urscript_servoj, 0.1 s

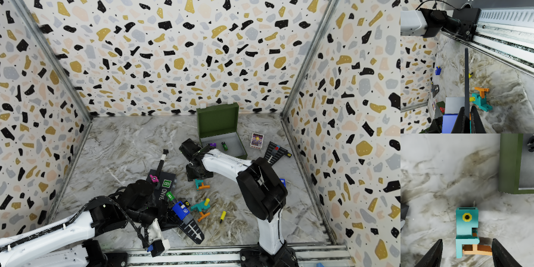R joints 40 111 78 -44 6 29, 324 -59 62, 25 5 -97, 18 -98 0, 59. L joints -55 59 36 -20 31 94, 90 15 173, -7 -81 -58, -31 57 -76, 5. Camera -119 -55 884, 64 -2 -77, -3 -100 0
servoj([0.7065, 1.9451, 1.3571, -0.7664, 0.1047, 0.5049]) # right
rq_move(92) # right
servoj([-0.9645, 1.0308, 0.6287, -0.3512, 0.5465, 1.6436]) # left
rq_move(242) # left

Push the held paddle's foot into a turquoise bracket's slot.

rq_move(91) # right
servoj([-0.9742, 1.0285, 0.6464, -0.3673, 0.5557, 1.6453]) # left
rq_move(255) # left
